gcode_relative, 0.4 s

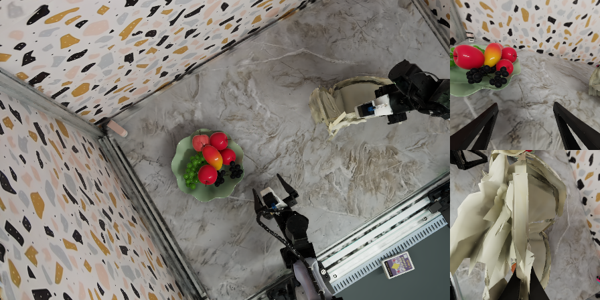R 360 -101 237, 24 42 -87, 95 -28 13, 4. L 321 239 103, 95 -7 -31, 1 -97 24, 83. Camera 335 385 1430, 11 -7 -99, -50 -86 0

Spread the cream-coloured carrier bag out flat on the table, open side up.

T1 G91 G1 X-10.9 Y3.3 Z29.5 A3.5 B0.3 C-9.6 S0.0
T2 G91 G1 X0.9 Y-38.9 Z-2.7 A-6.6 B0.9 C-7.4 S76.2
